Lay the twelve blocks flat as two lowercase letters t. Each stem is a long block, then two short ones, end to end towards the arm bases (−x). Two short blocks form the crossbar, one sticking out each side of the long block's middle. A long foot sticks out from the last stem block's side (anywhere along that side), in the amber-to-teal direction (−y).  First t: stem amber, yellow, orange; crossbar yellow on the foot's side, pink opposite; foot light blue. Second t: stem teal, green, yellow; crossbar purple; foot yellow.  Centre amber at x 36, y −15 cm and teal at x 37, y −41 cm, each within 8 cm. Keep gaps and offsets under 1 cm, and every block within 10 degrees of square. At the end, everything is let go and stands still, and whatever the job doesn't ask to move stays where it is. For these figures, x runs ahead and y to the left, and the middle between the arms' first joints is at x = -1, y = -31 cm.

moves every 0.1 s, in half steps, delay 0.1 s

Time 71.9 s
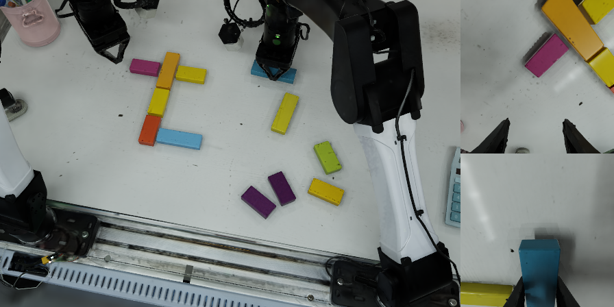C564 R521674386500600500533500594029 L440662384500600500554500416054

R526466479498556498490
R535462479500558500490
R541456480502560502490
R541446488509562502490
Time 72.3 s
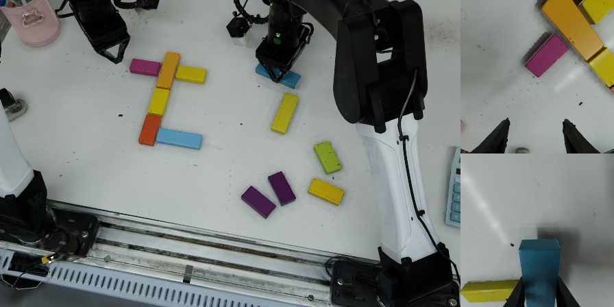C564 R525675382502600494553504585029 L440662384500600500554500416054

R537444493513562504490
R534450496513560504490
R534456496513560502490
R534460496513560502490
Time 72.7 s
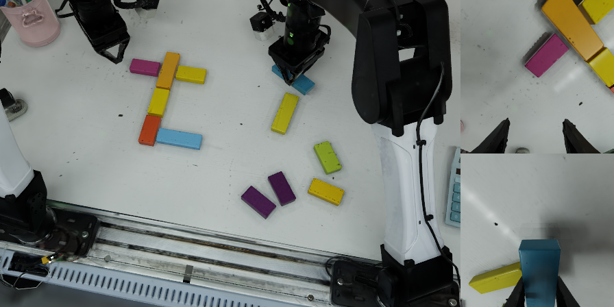C564 R533673378502600493576503564029 L440662384500600500554500416054

R535462493513560502490
R536462495513560502490
R536464497515560501490
R536466497515560501490
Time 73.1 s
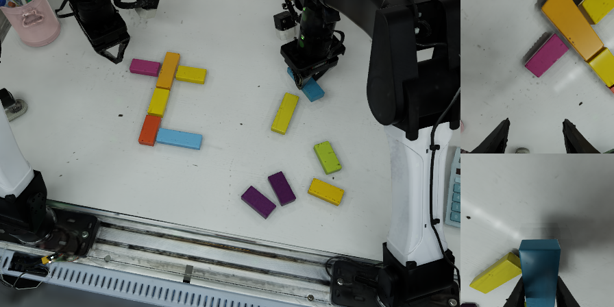C564 R538673375502600492589502545029 L440662384500600500554500416054

R536472497515560501490
R536472499515560501490
R531478500515560501490
R525482503515560501490
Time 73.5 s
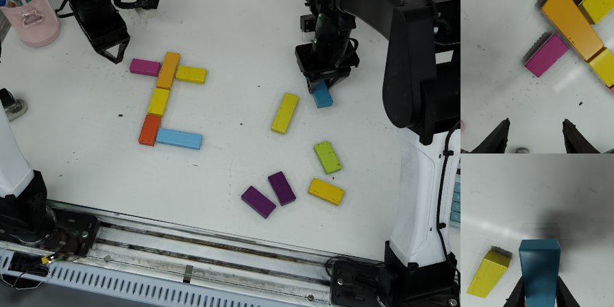C564 R544674372502600492598500519029 L440662384500600500554500416054

R514490510515554501490
R505494517515548501490
R500494520515540501490
R498494521513534502490
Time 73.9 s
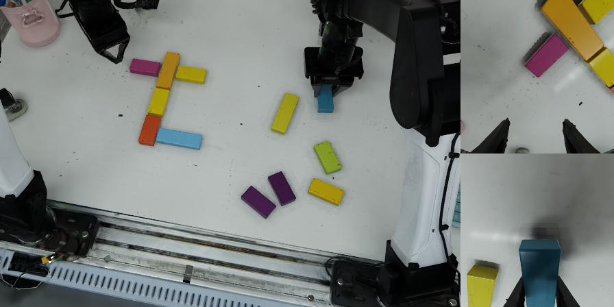C564 R547677372501600494600499493029 L440662384500600500554500416054

R499498516510524500490
R500502512508516500490
R502506510506510501490
R501506506504508499490
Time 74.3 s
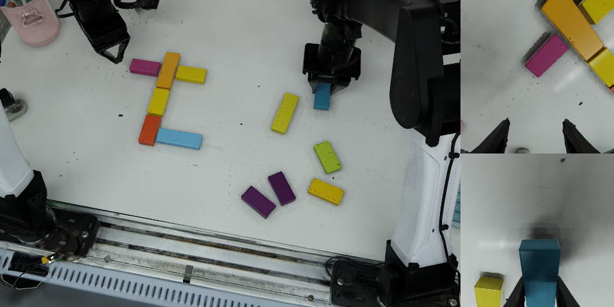C564 R546677373500600497599499486029 L440662384500600500554500416054

R501506506504506499490
R503508506
R503506504
R503504504
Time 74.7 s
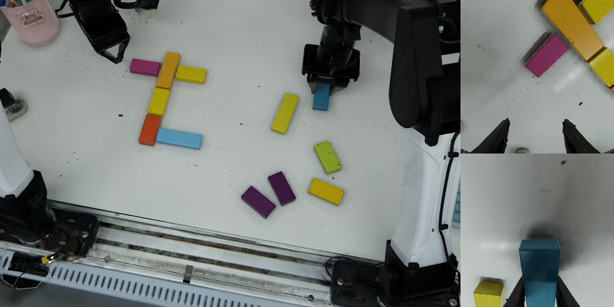C564 R546679374500600497599499485029 L440662384500600500554500416054

hold
hold
hold
hold
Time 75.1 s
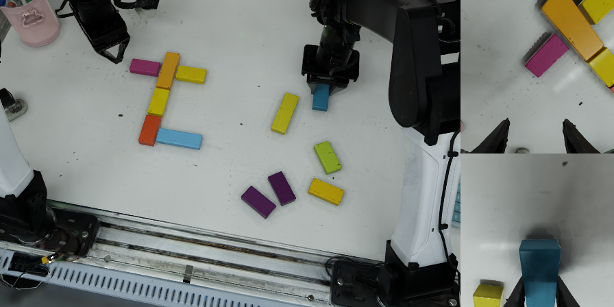C564 R546679374500600498599500485029 L440662384500600500554500416054

hold
hold
R502496502
R502496502
